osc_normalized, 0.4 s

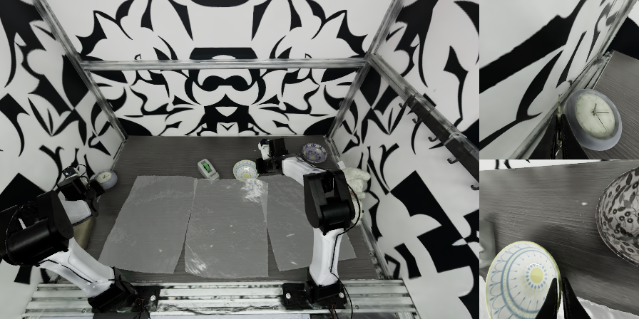R 496 -156 57, 49 38 -78, 28 -92 -28, 5. L 398 575 66, 71 52 -47, 61 -79 5, 2. Camera -55 -56 800, 62 -1 -78, -1 -100 0

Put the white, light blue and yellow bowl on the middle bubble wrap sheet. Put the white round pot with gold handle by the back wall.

[0.065, -0.003, 0.316, -0.003, 0.004, 0.000, 1.00, -0.008, -0.069, 0.219, -0.003, 0.004, 0.005, 1.00]
